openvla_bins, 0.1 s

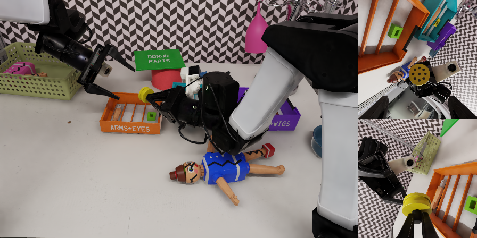R -65 -48 626, -85 -28 45, 30 43 85, 12. L -139 -91 623, 83 48 28, 51 -86 -7, 73. Camera 480, 3 -76 -65

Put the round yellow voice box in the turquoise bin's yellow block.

128 128 128 128 128 128 0 128 128 128 128 128 128 198
